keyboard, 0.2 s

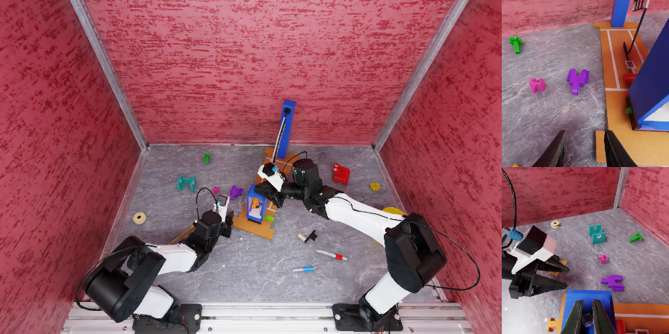R 33 690 474, -87 39 31, 33 -1 94, 8. L -82 810 452, 29 44 85, 94 1 -33, 35. Camera 893, 1 77 64, 100 -1 0

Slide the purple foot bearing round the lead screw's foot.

R> x8 L> a13 f18 w16 k3 j1
